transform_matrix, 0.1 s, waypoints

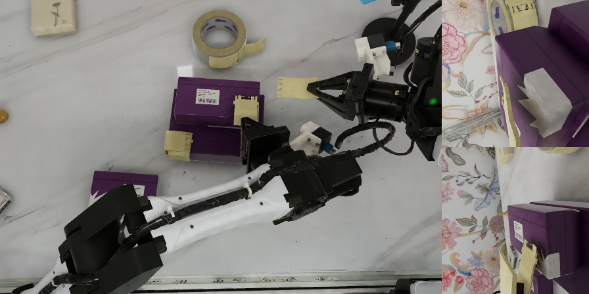R 351 -160 171, 37 87 -33, -11 -31 -94, 2. L 308 -48 134, 85 32 -42, -46 3 -89, 2. Camera -1 5 851, 35 -1 -94, -2 -100 0
right matrix: 0.921 -0.113 0.374 0.351 -0.390 -0.315 0.865 -0.160 0.019 -0.942 -0.334 0.171; gripper: 0.002
left matrix: 0.270 -0.456 0.848 0.308 -0.947 0.032 0.318 -0.048 -0.173 -0.889 -0.423 0.134; gripper: 0.002

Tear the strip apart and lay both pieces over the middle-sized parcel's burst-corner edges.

right matrix: 0.922 -0.112 0.370 0.351 -0.386 -0.317 0.866 -0.160 0.020 -0.942 -0.336 0.171; gripper: 0.000
left matrix: 0.269 -0.462 0.845 0.308 -0.945 0.045 0.325 -0.047 -0.188 -0.886 -0.425 0.120; gripper: 0.000
